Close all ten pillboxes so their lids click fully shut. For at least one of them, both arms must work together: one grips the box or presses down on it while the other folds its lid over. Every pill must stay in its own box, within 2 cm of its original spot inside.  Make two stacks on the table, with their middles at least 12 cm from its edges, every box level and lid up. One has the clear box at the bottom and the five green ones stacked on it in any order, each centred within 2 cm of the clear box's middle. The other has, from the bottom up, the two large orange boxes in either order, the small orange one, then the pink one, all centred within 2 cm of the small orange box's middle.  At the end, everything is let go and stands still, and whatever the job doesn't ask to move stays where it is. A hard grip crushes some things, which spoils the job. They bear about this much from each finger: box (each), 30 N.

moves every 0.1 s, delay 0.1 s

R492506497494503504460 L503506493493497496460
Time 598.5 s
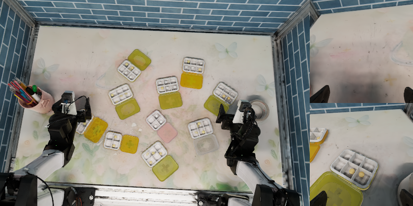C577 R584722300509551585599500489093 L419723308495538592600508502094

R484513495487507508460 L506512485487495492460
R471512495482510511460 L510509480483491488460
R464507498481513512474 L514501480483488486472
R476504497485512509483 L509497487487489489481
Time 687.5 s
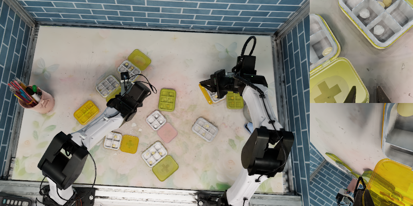C577 R549723321426564522521553418003 L473736316486580559598501521026

R503495496
R502496495
R502496495
R502496495
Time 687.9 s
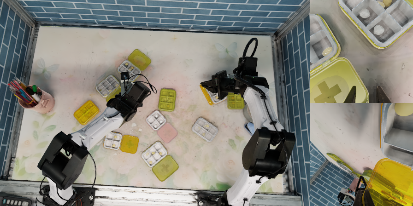C577 R550723321426563522519552417003 L473736316486580559598501521026

R502496496
R502496498
R501496499
R501495500
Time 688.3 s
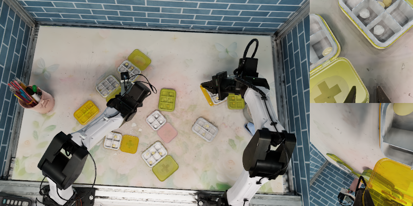C577 R550723320426563522518551416003 L473736316486580559598501521026

R500496500501500500524
R500496501501500501524
R499497501501499501514
R499498501
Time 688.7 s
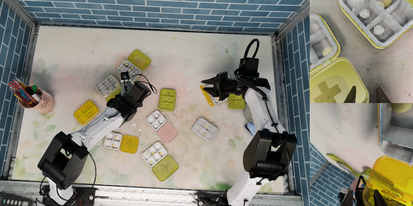C577 R551722319426564522518550416026 L473736316486580559598501521026

R498499501
R498499502
R499499502
R499499502
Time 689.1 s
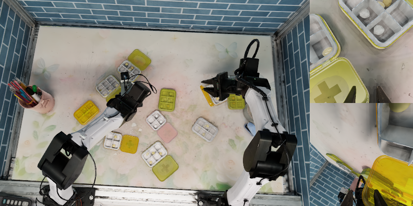C577 R551722319426564522518550415026 L473736316486580559598501521026

R508496503
R517494504
R521490504
R520492501
R509497494494501497500
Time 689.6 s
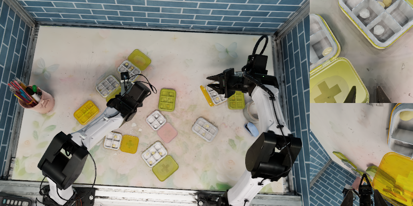C577 R556715322427563526518555418026 L473736316486580559598501521026

R499502490490502494500
R492504487488505488500
R487498489488508482500
R481493489489509478479
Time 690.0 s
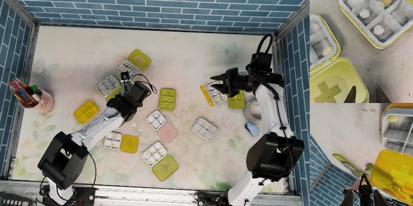C577 R557714320431568523519548414026 L473736316486580559598501521026

R480490489490511475479
R482495488490512474490
R484500488489514473500
R486503487489514473500
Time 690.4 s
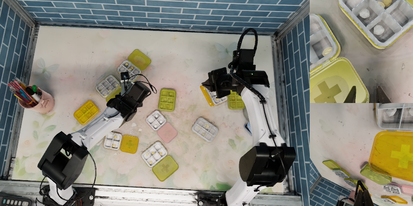C577 R548710316448583519524536410001 L473736316486580559598501521026

R487503487489515472500
R488503487490514472500
R489506487490515472500
R492518487488514471500
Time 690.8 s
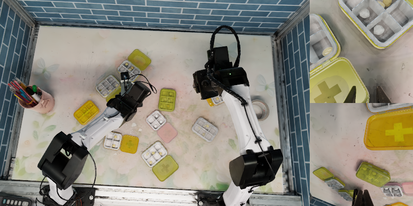C577 R538705313471594518523525406001 L473736316486580558598501521026

R495530487487515471500
R502541487485514470500
R508542487486514469500
R511538492489512471500
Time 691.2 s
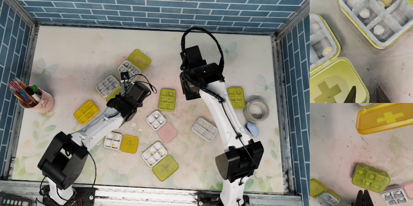C577 R532710311491599511520512403001 L473736316486580558598501521026

R512535494491511473500
R513532495494508480500
R513529496495506485500
R513526495496504489500
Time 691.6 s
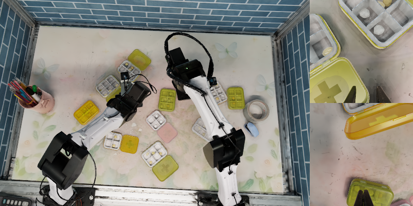C577 R532718311509600505514503401001 L473736316486580558598501521026

R511524496497503490500
R512526495496502491500
R512525496497502491500
R512525496497501492500
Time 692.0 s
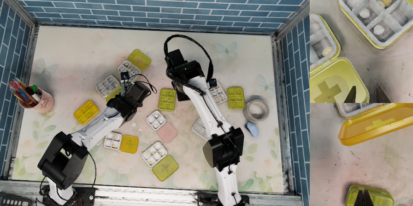C577 R533720310512599503512502401001 L473736316486580558598501521026

R513524496497501492500
R514522496497501493500
R512517497498501493500
R511513498498501493500
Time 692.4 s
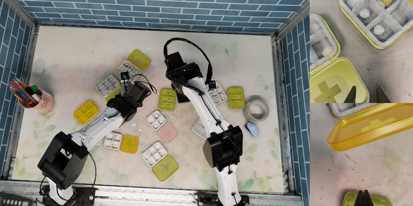C577 R534724309513599502512500401001 L473736316486580558598501521026

R510510499499501493500
R511510498499501493500
R511510498498501493500
R510510498498501493500
R509509497498501494500
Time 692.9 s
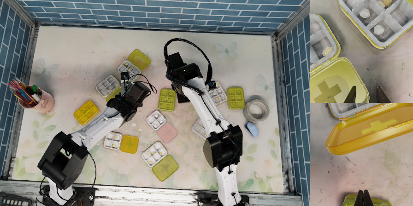C577 R535725309514599502512500401001 L473736316486580558598501521026

R507509497498501496500
R505509496497501497500
R503507497
R501503498
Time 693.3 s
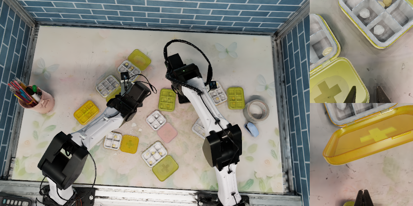C577 R537727309519598501512498401001 L473736316486580558598501521026

hold
R500497499
R499497500
R499497500
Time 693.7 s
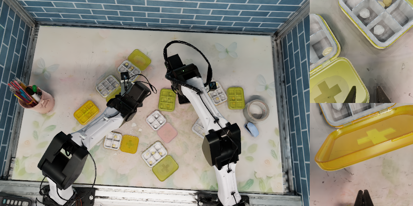C577 R537728308519598499511497401001 L473736316486580558598501521026

R499497501
R499498501
R499498502
R499498502
R499498502
R499498501
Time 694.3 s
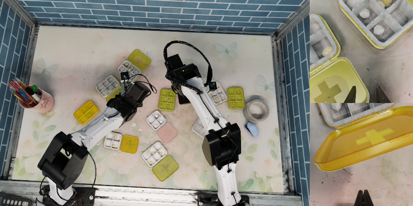C577 R537728308519598499511497401001 L473736316486580558598501521026

R499499501
hold
hold
R505497502 L500500500500500500479
R511496503 L500500500501500500479
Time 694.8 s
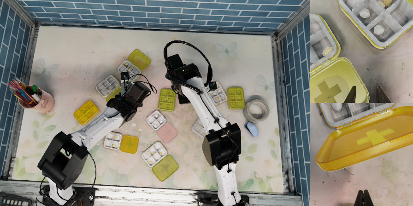C577 R537727309519598499511497401001 L473736316486580558598501521021

R516494504 L500500500501500500490
R519493504
R518491503
R516490502501497501500
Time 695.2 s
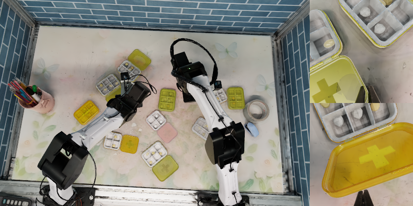C577 R542727310519598498509497400001 L472736315486580558598502521006

R513487502501497501500 L500500496494498496505
R511483503502497501500 L498501491487496493500
R509481505502497501500 L498497491482494488500
R509478505503497501500 L497494493479492484500
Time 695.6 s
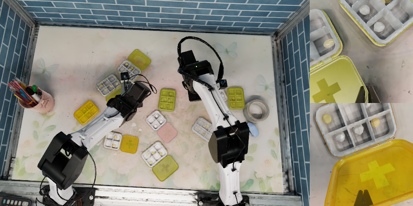C577 R547727311519598497509495400001 L473735315487582555598500522006

R510477506503498501500 L495492497479490482500
R511480504 L494491499479489481500
R513481505 L495492499480489480500
R514484505 L496495499480490480500
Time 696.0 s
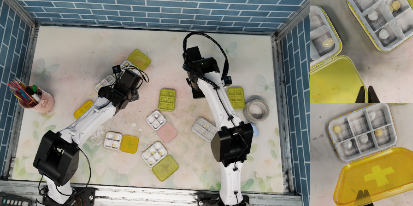C577 R550723313518598499509498400001 L471730317498591542594487532006

R517488505 L495498499479490480500
R519492507499497500500 L495498500480491480500
R524498509499497499500 L494497501480491479500
R528504511498497499500 L494495501481491478500
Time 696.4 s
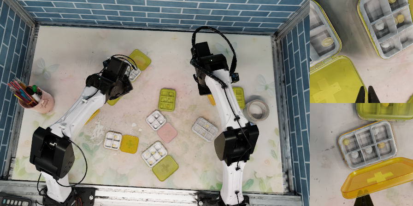C577 R556719316517598502508500400001 L469726320511595530586476544006

R529518510497497499500 L494494502482490477500
R529527511496497499500 L494494503483490477500
R522532509497496499500 L493495503484491476500
R515534510498496499500 L493494504484491475500
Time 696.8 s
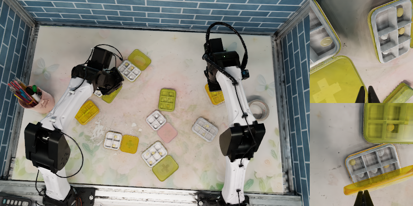C577 R567722319518598500507499400001 L464722324529594520574465557006

R508532508499496499500 L492494504485491475500
R504530507500496499500 L492493505486491474500
R501524504499497499500 L492493505487491474500
R501518503 L491492506488492473500
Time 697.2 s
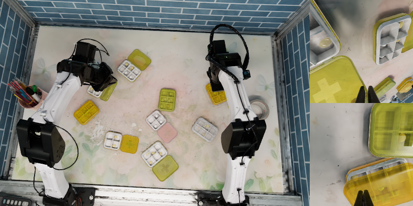C577 R569727321518598500509499400001 L460720326544589516561458567006

R500514502 L490493507489492473500
R500514502 L488494507489492474500
R500514502 L488498505491492479500
R500513501 L488501504492493483500
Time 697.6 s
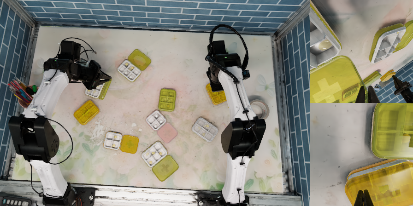C577 R569729322518598501510499401001 L453719329560579514544453577006

R501508499 L494501502494496488500
R501506499 L500503499495498490500
R501506499 L503504497495499492500
R501505499 L504504497495500493500
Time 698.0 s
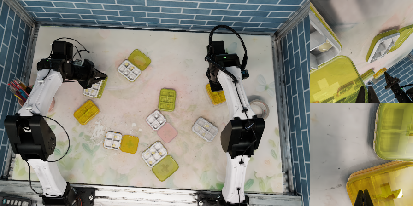C577 R569730322518598501511499401001 L451718330563576515539452579006

R501505498 L503504497495500493500
R500505498 L503503498495500494500
R501505498 L502502498496500495500
R501505498 L500501499497499497500
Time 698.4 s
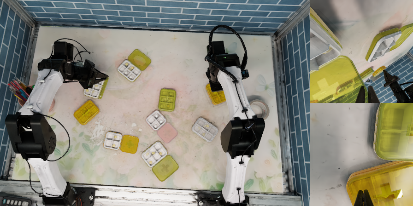C577 R569730322518598501511499401001 L451719330566574514537452579006

R500505498
R501505498
R501505498 L500501499499500500522
R501505498 L500500500500500500522
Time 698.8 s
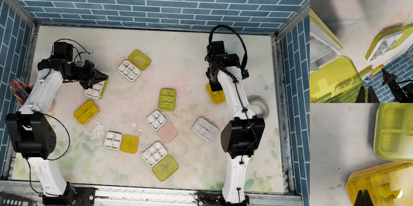C577 R569730322518598501511499401001 L452719330568572513535453581009

R501505498 L500500500500500500514
R500505498 L500498501
R501505498 L500498501
R501505498 L500498501
